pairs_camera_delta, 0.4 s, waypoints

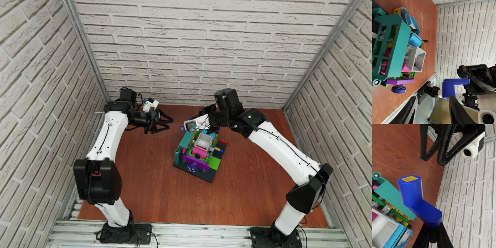R 39 -20 756, -66 -2 75, -21 -96 -21, 13. L -73 -1 769, 89 15 43, 43 -58 -69, 42. Camera 905, 4 -61 -79

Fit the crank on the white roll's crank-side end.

R: position x=-17 y=-1 z=+21 rotation rx=-1.0 ry=+0.7 rz=+1.8 grip=-13 | L: position x=+10 y=+6 z=-6 rotation rx=-5.5 ry=+1.5 rz=-1.2 grip=+1
